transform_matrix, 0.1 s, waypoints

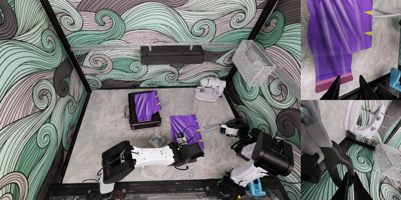R 344 -468 109, 97 -16 -20, 23 23 95, 10. L 150 -133 83, 33 -42 -84, -2 -90 44, 36. Camera -116 75 884, 64 -1 -77, -2 -100 -1
right matrix: 0.111 0.232 0.967 0.344 0.960 0.228 -0.165 -0.468 -0.259 0.946 -0.197 0.109; gripper: 0.010
left matrix: 0.943 -0.023 0.333 0.150 0.126 -0.899 -0.420 -0.133 0.309 0.438 -0.844 0.083; gripper: 0.036

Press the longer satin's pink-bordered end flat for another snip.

right matrix: 0.136 0.246 0.960 0.342 0.956 0.221 -0.192 -0.470 -0.259 0.944 -0.205 0.103; gripper: 0.000
left matrix: 0.936 -0.009 0.352 0.151 0.135 -0.913 -0.384 -0.126 0.325 0.407 -0.854 0.075
